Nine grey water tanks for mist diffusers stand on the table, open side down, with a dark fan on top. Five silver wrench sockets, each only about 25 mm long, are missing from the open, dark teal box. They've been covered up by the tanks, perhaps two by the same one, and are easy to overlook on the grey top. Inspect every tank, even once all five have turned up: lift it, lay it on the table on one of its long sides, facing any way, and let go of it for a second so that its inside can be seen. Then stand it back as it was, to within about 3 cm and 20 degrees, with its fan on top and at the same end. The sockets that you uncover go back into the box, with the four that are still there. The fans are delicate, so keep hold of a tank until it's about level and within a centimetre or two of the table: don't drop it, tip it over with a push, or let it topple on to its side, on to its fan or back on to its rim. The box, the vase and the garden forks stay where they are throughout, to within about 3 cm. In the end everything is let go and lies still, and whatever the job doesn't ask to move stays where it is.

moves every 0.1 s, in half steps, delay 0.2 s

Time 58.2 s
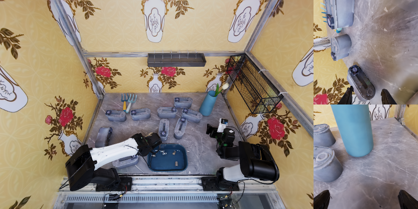C550 R600701371507536593599511488092 L459691343455562565530579446038

L358472563564432538500
L357496559556432541500
L361514558550432539500
L394550543538448534500
L429574529529464527500
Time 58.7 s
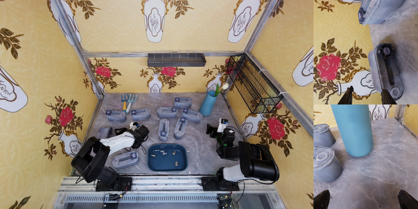C550 R600701371507536593599511488092 L428693354417529548526596487038

L461568516518480518500
L472554505511488513500
L478528500509490509500
L482520498505492512500
L488510499501496512500
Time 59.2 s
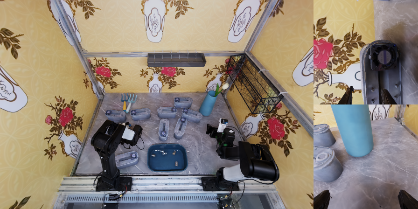C550 R600701371507536593599511488092 L418707357408519534519598496038

L492502501501498510500
L496494502503498510500
L496494500501498510500
L496494498499498510500
L496494500499500510500
